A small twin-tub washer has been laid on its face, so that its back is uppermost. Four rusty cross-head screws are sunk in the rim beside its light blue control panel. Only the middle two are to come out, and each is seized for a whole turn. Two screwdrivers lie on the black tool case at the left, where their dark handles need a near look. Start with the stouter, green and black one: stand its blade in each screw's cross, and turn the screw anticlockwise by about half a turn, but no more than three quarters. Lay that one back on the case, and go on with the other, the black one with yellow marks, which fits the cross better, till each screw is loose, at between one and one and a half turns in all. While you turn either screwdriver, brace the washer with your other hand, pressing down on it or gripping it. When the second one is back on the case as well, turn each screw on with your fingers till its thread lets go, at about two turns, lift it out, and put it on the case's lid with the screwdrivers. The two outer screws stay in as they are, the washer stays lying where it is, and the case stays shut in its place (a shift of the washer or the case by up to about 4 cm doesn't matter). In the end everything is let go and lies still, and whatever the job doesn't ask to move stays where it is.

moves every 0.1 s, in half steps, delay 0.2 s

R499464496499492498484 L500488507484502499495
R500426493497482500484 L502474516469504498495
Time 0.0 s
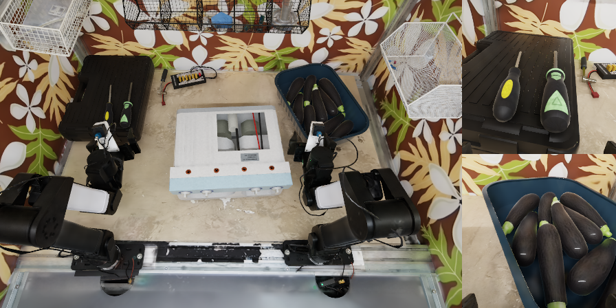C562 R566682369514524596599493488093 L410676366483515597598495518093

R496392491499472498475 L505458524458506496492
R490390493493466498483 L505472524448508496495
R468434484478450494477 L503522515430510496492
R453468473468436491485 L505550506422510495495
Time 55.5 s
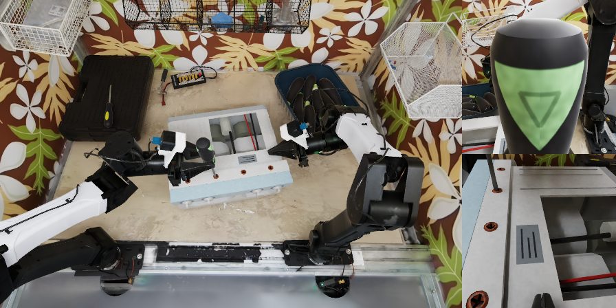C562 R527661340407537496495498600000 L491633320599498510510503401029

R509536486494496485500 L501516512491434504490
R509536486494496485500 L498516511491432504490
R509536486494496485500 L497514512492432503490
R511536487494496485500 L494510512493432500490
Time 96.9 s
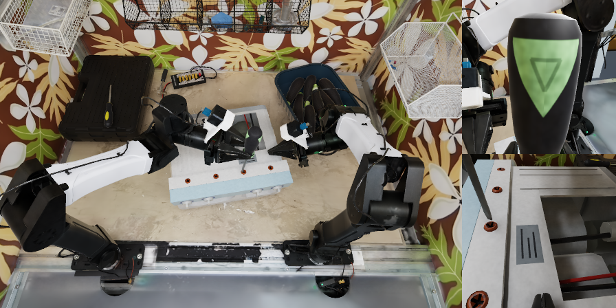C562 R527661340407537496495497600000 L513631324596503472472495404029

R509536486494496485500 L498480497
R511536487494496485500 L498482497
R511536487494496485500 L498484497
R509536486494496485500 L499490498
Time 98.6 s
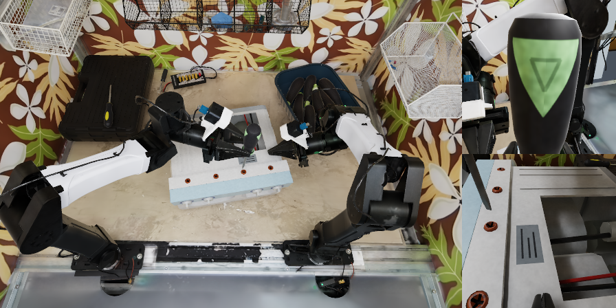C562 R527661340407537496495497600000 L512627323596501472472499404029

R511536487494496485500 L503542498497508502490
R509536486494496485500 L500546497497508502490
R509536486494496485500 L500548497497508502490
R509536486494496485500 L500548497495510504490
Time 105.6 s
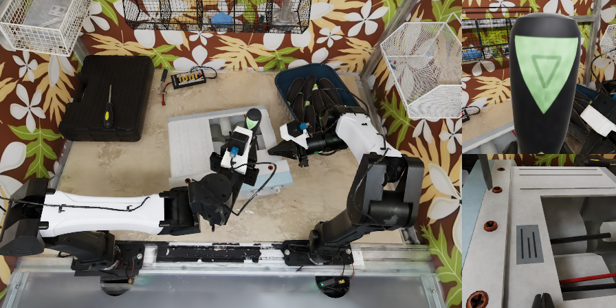C562 R527661340407537496495497600000 L510622329538500593593502462029

R509536486494496485500 L507514500
R511536487494496485500 L504510499
R511536487494496485500 L502506499
R509536486494496485500 L503506498
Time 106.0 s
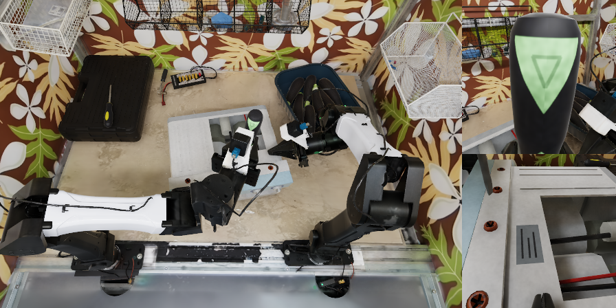C562 R527661340407537496495497600000 L511623329538501593593502462029

R509536486494496485500 L489488533496500505490
R511536487494496485500 L475470568494498512490
R511536487494496485500 L452470607489494518490
R509536486494496485500 L435470627484492519490
R509536486494496485500 L415488621475496521490
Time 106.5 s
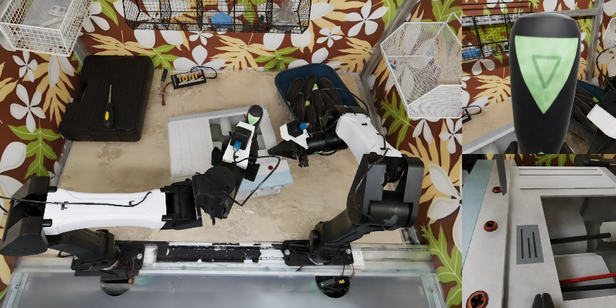C562 R527661340407537496495497600000 L510623335537504593593506463029

R511536487494496485500 L410504611469498522490
R511536487494496485500 L397512593464498519490
R509536486494496485500 L388514580459498515490
R509536486494496485500 L373516556454494509490
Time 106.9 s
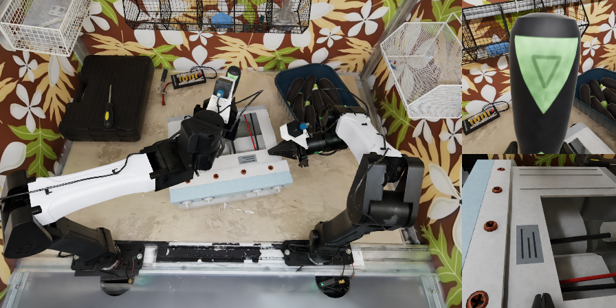C562 R527661340407537496495497600000 L496622359527517595595511471029

R511536487494496485500 L362514539452492503490
R509536486494496485500 L358520522448488501490
R509536486494496485500 L356528514446486497490
R509536486494496485500 L365540515443484500490
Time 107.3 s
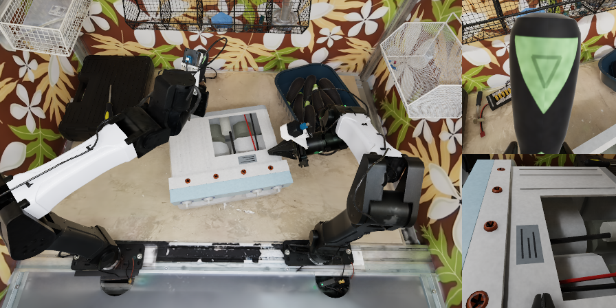C562 R527661340407537496495497600000 L476626373519539590596511475029

R509536486494496485500 L374556521440484502490
R509536486494496485500 L392574532436484507490
R509536486494496485500 L402594539432484512490
R511536487494496485500 L409604535433484514490
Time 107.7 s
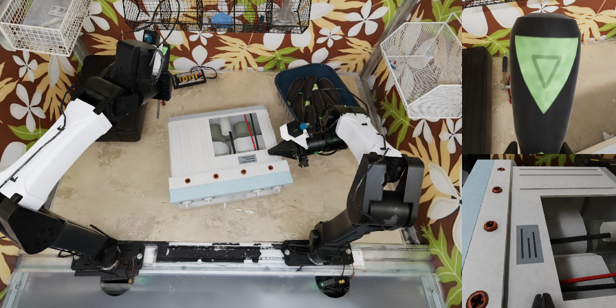C562 R527661340407537496495497600000 L452630381509560579599505486029

R509536486494496485500 L408602527435484513490
R509536486494496485500 L403598514437486512490
R511536487494496485500 L400592506438486511490
R509536486494496485500 L397594491439486508490
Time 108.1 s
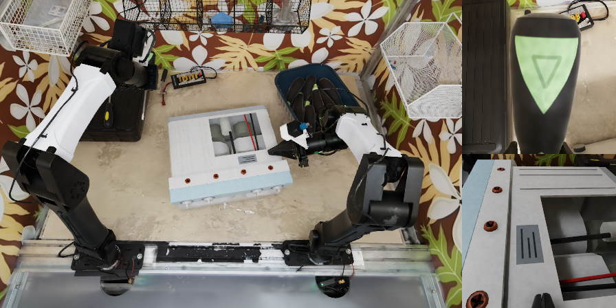C562 R527661340407537496495497600000 L437646392497582557600507496029

R509536486494496485500 L396594480438484503490
R511536487494496485500 L395596465436484500490
R509536486494496485500 L395594458436484497490
R511536487494496485500 L431580466452490498490
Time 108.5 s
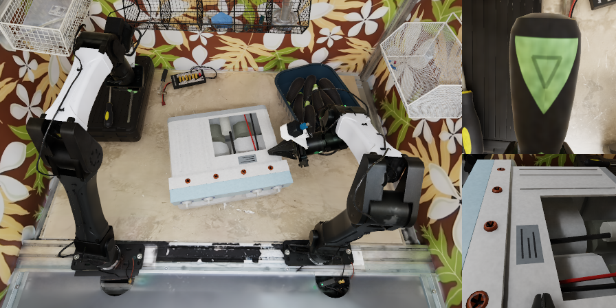C562 R527661340407537496495497600000 L421661397491594532600508505029

R509536486494496485500 L463566477466498498490
R509536486494496485500 L495550489480504500490
R509536486494496485500 L506540505487506499490
R509536486494496485500 L504538509493504500490
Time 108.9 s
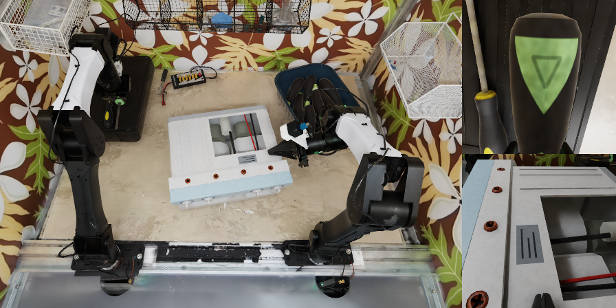C562 R527661340407537496495497600000 L408675396490599512599509512029

R511536487494496485500 L503542510494504502490
R509536486494496485500 L500536497493504500490
R509536486494496485500 L501534492491504502490
R509536486494496485500 L501528487491504502490
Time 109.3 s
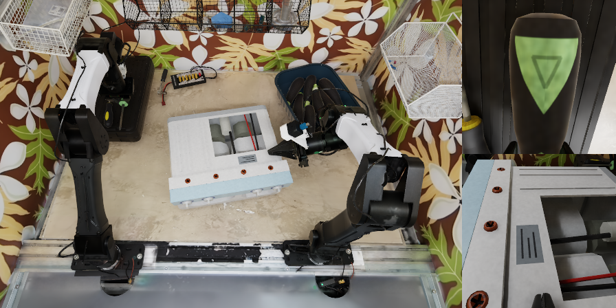C562 R527661340407537496495497600000 L408681400490599511599508511029

R511536487494496485500 L499518486491504502490
R511536487494496485500 L501512484491504502490
R509536486494496485500 L501508484491504502490
R509536486494496485500 L501508484491502502490
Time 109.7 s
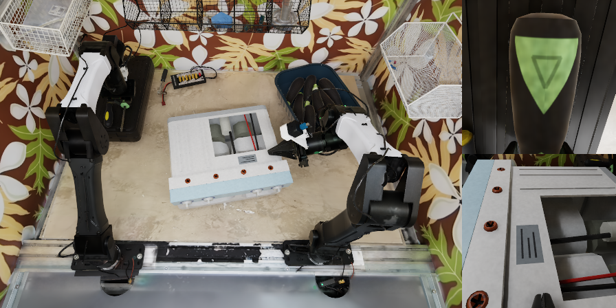C562 R527661340407537496495497600000 L408684400491599511599508511029

R511536487494496485500 L501508484491502502490
R511536487494496485500 L501508484491502502490
R511536487494496485500 L501508484491502502490
R509536486494496485500 L501508487493502500490
R509536486494496485500 L502508489493502500490
R511536487494496485500 L502506489493500500490
R509536486494496485500 L502506489493500500490
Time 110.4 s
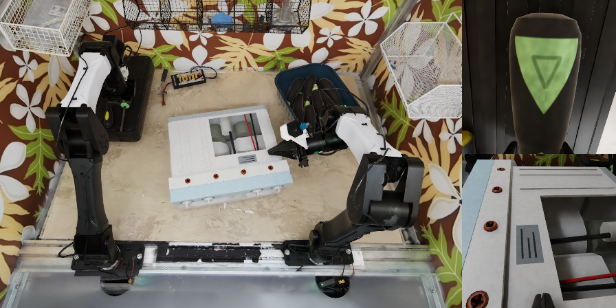C562 R527661340407537496495497600000 L408684400491599511599508509029

R511536487494496485500 L501506492
R511536487494496485500 L500506493
R511536487494496485500 L500506493
R509536486494496485500 L500506493
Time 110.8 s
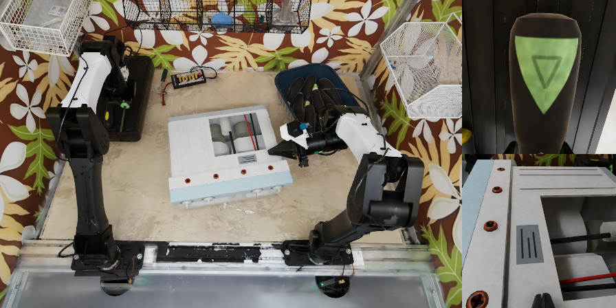C562 R527661340407537496495497600000 L408684400491599510599508509029

R509536486494496485500 L500506493
R509536486494496485500 L500506493
R511536487494496485500 L500506493
R509536486494496485500 L500506493
R511536487494496485500 L500506493
R511536487494496485500 L500506493
R509536486494496485500 L500506493
R509536486494496485500 L500500493497500500515
R509536486494496485500 L501494494497500500515
R511536487494496485500 L501474487497500500514
